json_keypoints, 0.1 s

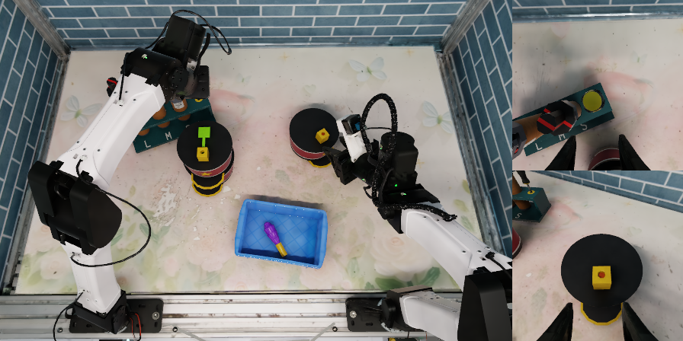R 363 -190 114, 72 47 -51, 54 -84 -1, 45. L 492 139 176, 52 1 -85, 0 -100 -1, 42. Camera 10 -12 845, 37 1 -93, 0 -100 -1
{"right": {"points": [276.7, -246.0, 175.0, 346.0, -162.5, 114.4, 380.7, -217.1, 113.4]}, "left": {"points": [429.0, 138.6, 278.2, 491.8, 108.5, 175.7, 491.8, 170.2, 176.2]}}

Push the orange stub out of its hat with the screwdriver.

{"right": {"points": [278.8, -246.4, 171.1, 351.7, -165.5, 111.1, 384.8, -221.5, 111.1]}, "left": {"points": [436.2, 142.4, 281.9, 503.2, 111.9, 182.4, 503.3, 172.5, 182.3]}}
